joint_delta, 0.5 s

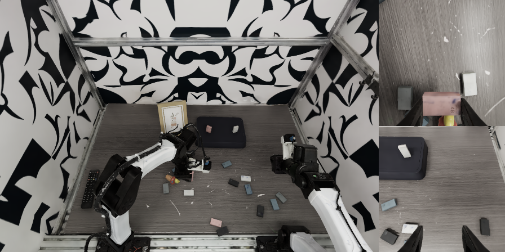R joints -1 54 43 -34 -1 0, 289 -309 172, 71 -1 -71, -1 -100 0, 46. L joints -34 106 77 -52 16 61, 266 54 69, -8 -30 -95, -99 13 4, 43. Camera -112 65 900, 62 -1 -79, -1 -100 1

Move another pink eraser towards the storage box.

R500500500500500500499 L444553483617475405489
